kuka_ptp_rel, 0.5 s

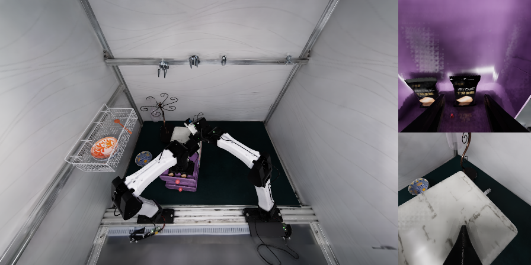R joints 46 120 116 -39 0 0, 404 108 240, 51 53 -68, 72 -70 0, 0. L joints -43 83 80 -84 -3 -33, 189 143 195, 5 0 -100, -16 -99 -1, 65. Camera -111 63 903, 64 -1 -77, -1 -100 0

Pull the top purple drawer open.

L: PTP_REL {A1 -0.19, A2 -0.80, A3 -4.38, A4 2.18, A5 -0.13, A6 -0.82}
L: GRIP(53.8)
